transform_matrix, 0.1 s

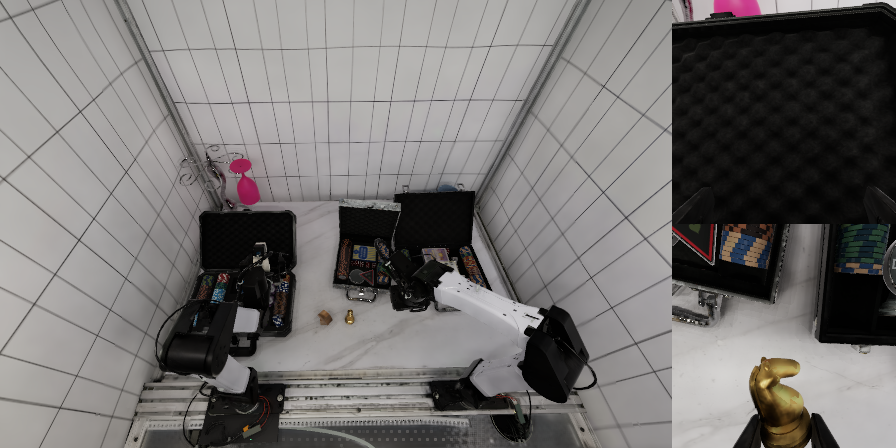R 231 -147 101, 23 -2 -97, 8 -100 4, 30. L 392 293 116, 97 10 -22, 8 -99 -8, 93. Camera -117 56 888, 64 0 -77, -2 -100 -1
right matrix: 0.970 0.083 0.230 0.231 0.089 -0.996 -0.017 -0.147 0.228 0.037 -0.973 0.101; gripper: 0.030
left matrix: 0.226 0.083 0.971 0.392 -0.056 -0.994 0.098 0.293 0.972 -0.077 -0.220 0.116; gripper: 0.093

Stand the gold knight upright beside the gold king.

right matrix: 0.826 0.016 0.563 0.234 0.003 -1.000 0.025 -0.110 0.564 -0.019 -0.826 0.121; gripper: 0.026
left matrix: 0.226 0.083 0.971 0.392 -0.056 -0.994 0.098 0.293 0.973 -0.077 -0.220 0.116
